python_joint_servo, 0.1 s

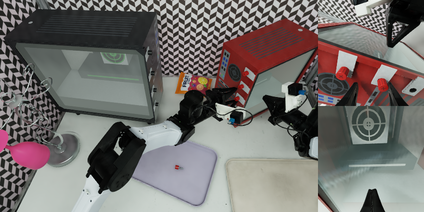R joints -17 112 49 55 -47 -5, 489 -322 152, 86 51 -11, 51 -86 -2, 0. L joints -42 142 102 41 17 68, 476 -197 184, 51 -86 2, -31 -20 -93, 47. Camera 2 -2 725, 62 9 -78, 5 -100 -8
right.servo_j([-0.303, 1.953, 0.856, 0.959, -0.826, -0.085])
right.gripper.move(0.000)
left.servo_j([-0.734, 2.471, 1.779, 0.721, 0.292, 1.195])
left.gripper.move(0.047)

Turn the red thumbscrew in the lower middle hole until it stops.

left.servo_j([-0.737, 2.485, 1.773, 0.736, 0.316, 0.486])
left.gripper.move(0.048)
